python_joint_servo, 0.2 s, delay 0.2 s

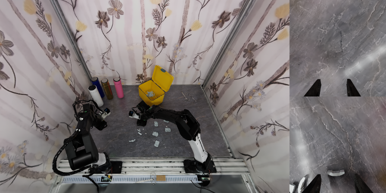R joints 47 126 94 -34 -12 -28, 314 100 31, 10 43 -90, 98 -20 1, 53. L joints 23 81 52 -49 17 54, 268 361 78, 28 -19 -94, -57 -82 0, 41. Camera -131 62 897, 63 -1 -77, -1 -100 1
right.servo_j([0.829, 2.196, 1.634, -0.585, -0.216, -0.493])
right.gripper.move(0.053)
left.servo_j([0.395, 1.420, 0.907, -0.862, 0.305, 0.938])
left.gripper.move(0.041)

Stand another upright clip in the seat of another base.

right.servo_j([0.829, 2.222, 1.626, -0.575, -0.230, -0.500])
right.gripper.move(0.054)
left.servo_j([0.395, 1.420, 0.907, -0.860, 0.305, 0.938])
